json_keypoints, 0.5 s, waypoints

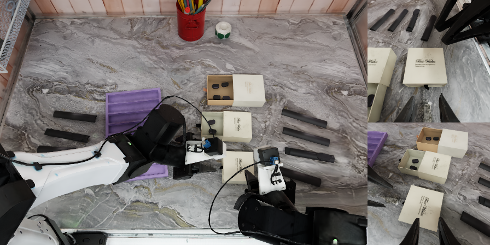R 161 -146 98, 74 17 -65, 22 -98 -1, 27. L 195 -51 70, -4 -82 -57, -100 4 1, 33. Camera 29 8 693, 40 1 -92, 0 -100 -1
{"right": {"points": [71.7, -167.0, 175.9, 155.9, -123.7, 98.5, 166.0, -169.1, 98.1]}, "left": {"points": [199.2, 47.5, 138.4, 168.5, -50.0, 70.3, 221.1, -52.1, 69.9]}}

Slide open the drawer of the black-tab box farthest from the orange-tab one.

{"right": {"points": [83.6, -166.1, 140.5, 166.7, -122.5, 62.2, 177.4, -167.3, 62.2]}, "left": {"points": [202.0, 39.8, 104.8, 170.6, -57.6, 36.7, 223.3, -59.9, 36.1]}}
